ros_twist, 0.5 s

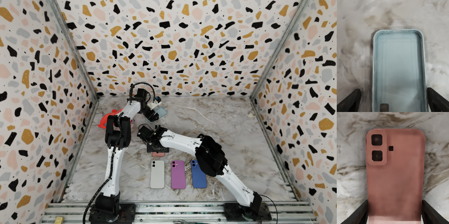R 322 108 19, 33 0 -94, 0 -100 0, 74. L 572 152 21, 35 -39 -85, -77 -64 -2, 93. Camera -136 61 893, 64 -1 -77, -1 -100 1

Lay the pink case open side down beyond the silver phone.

right_twist: {linear: {x: 0.000, y: 0.000, z: 0.000}, angular: {x: 0.00, y: 0.00, z: 0.00}}
right_gripper: {position: 0.068}
left_twist: {linear: {x: 0.004, y: 0.002, z: 0.009}, angular: {x: 0.00, y: -0.02, z: 0.00}}
left_gripper: {position: 0.094}
